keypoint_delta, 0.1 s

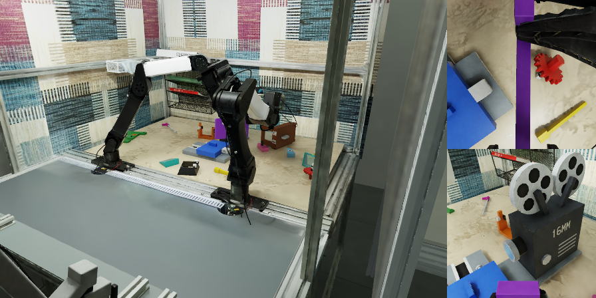R 105 363 1299, -43 16 89, 90 11 41, 26. L 12 361 1267, 42 91 5, 42 -15 -89, 32. Camera 576, 0 37 93, 100 0 0

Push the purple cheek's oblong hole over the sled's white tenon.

R500500500513501506487499494 L505511501502499506506497498
